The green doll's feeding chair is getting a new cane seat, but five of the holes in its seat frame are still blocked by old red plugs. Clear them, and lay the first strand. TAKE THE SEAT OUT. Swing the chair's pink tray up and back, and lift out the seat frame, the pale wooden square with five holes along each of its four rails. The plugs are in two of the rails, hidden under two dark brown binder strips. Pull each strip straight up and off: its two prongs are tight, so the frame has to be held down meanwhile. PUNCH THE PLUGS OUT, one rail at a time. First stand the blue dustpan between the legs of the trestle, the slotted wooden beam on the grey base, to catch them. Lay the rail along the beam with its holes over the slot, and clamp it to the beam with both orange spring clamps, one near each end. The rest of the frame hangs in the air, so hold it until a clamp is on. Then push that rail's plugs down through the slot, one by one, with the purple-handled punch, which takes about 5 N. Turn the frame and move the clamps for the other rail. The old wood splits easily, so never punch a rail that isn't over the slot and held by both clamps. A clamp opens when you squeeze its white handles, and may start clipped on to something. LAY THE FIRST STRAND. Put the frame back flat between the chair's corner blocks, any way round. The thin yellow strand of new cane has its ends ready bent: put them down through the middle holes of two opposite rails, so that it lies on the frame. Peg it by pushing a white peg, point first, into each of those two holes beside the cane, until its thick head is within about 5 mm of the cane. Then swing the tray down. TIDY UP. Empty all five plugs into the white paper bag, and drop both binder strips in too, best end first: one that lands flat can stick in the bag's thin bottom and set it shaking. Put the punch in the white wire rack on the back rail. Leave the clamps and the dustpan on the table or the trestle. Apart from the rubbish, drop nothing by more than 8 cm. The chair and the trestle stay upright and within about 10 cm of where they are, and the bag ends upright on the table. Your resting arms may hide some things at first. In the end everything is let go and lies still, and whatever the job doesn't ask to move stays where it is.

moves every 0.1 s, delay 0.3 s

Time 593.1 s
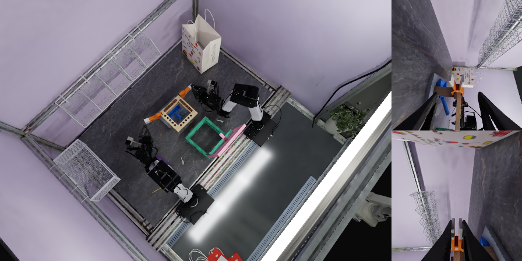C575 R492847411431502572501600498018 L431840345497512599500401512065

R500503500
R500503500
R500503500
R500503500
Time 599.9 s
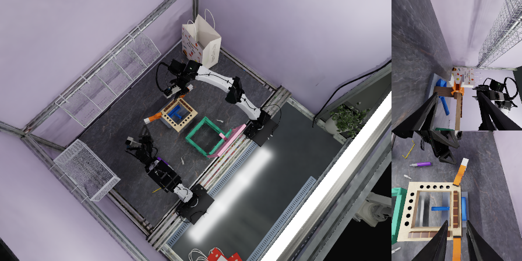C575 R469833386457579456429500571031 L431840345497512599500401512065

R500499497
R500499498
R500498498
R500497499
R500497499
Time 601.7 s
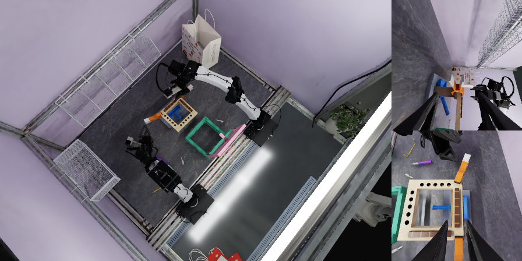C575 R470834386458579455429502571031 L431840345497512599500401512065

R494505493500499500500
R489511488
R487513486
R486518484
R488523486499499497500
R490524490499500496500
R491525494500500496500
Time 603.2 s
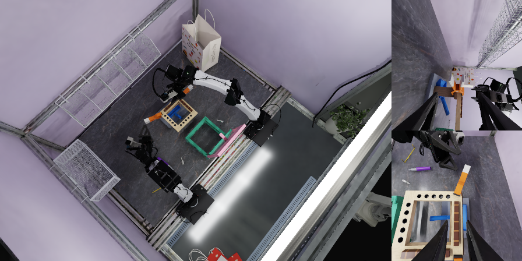C575 R464836380455577455429499570031 L431840345497512599500401512065

R499530499500500494500
R499530499500500494500
R499530499500500494500
R499525500500500494494
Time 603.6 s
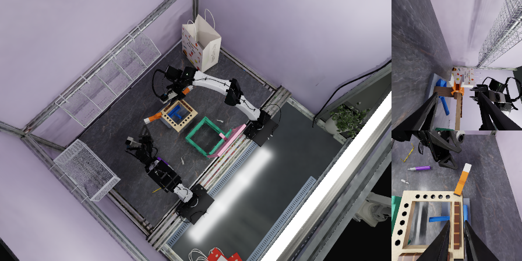C575 R463836380454577455429499570024 L431840345497512599500401512065

R499518500501500496494
R500509501
hold
R501496500
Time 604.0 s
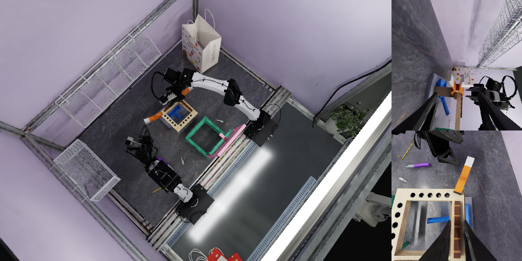C575 R463844379459579454429503570019 L431840345497512599500401512065

R501496500
R501496500500500501482
R500495500500500501482
R500494500500500501490
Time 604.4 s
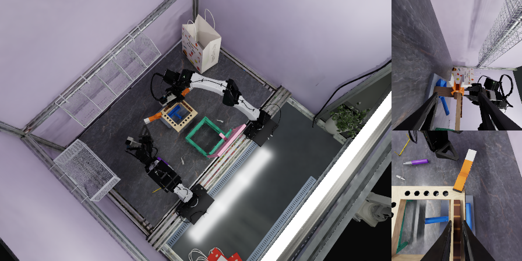C575 R463845380459579455429504570019 L431840345497512599500401512065

R500495500500500501491
R500495500500500501491
R500495500
R500495500
R500495500
R500495500
R500495500
R500495500
R500495500
R500495500
R500495500
R500496500
R500496500
R500496500
R500496500
R500496500
R500496500
R500496500
R500497500
R500497499
R500497499
R500497500
R500497500
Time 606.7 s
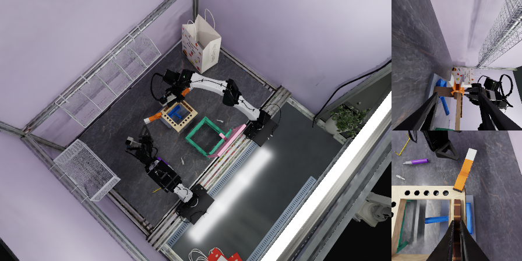C575 R463845380459579455429503570011 L431840345497512599500401512065

R500497500
R500497499
R500497500
R499493499499500502491
R498488498499499504491
R496484497498499505491
R495479496498498506491
R495474495497498508491
R494471494497498509491
R494478494497498508491
R493495496497499503491
R493511498497499499491
R493518498497499497491
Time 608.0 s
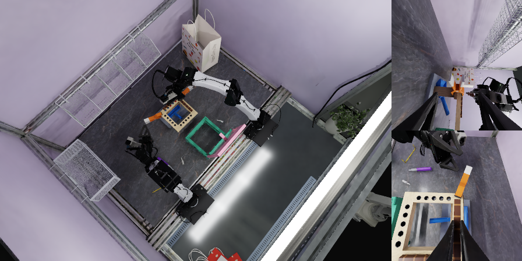C575 R462831378451574454428495569011 L431840345497512599500401512065

R495524499497499495491
R495528499497499494491
R495533500497500493491
R495535501498500493491
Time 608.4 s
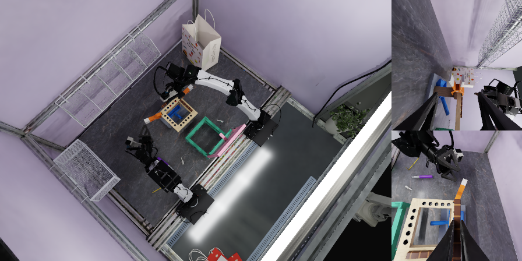C575 R461824377447571453427491568011 L431840345497512599500401512065

R495537501498500493491
R495537501498500493491
R495535501498500493491
R495529501499500494491
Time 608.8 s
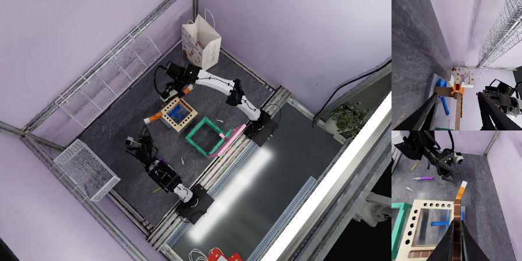C575 R461824377447570452427491568011 L431840345497512599500401512065

R496522501499500496491
R498511501
hold
R499497500
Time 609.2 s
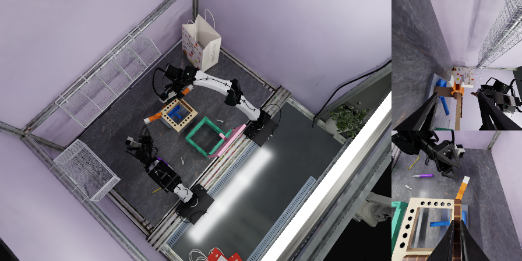C575 R461832377451572451427497568011 L431840345497512599500401512065

R500497500
R500497500
R500497500
R500497500
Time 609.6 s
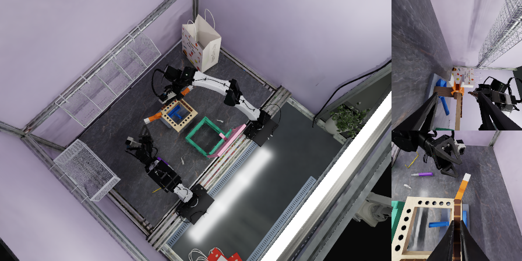C575 R460833377451572451427497568011 L431840345497512599500401512065

R500497500
R500497500
R500497500
R500498500
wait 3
R509493511501507504490
R516485522502514510490
